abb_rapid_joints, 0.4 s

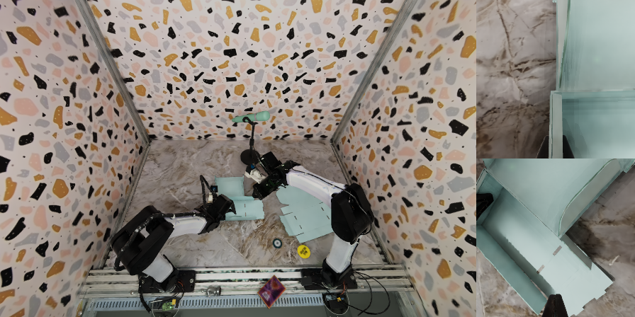R joints 33 106 80 -47 -21 -3, 310 -36 100, 5 45 -89, 64 -70 -32, 0. L joints -43 89 34 -4 -29 -35, 288 148 25, 66 5 -75, 3 -100 -4, 6. Camera -129 63 868, 65 -3 -76, -2 -100 2
T_ROB_R: MoveAbsJ [32.6,105.9,80.0,-46.8,-21.4,-3.2], vmax, fine, tool0;
T_ROB_R: g_MoveTo 0.0;
T_ROB_L: MoveAbsJ [-42.6,89.3,34.2,-4.3,-28.8,-35.0], vmax, fine, tool0;
T_ROB_L: g_MoveTo 5.6;

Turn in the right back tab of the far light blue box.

T_ROB_R: MoveAbsJ [31.5,113.9,88.0,-51.6,-17.0,14.2], vmax, fine, tool0;
T_ROB_L: g_MoveTo 1.0;
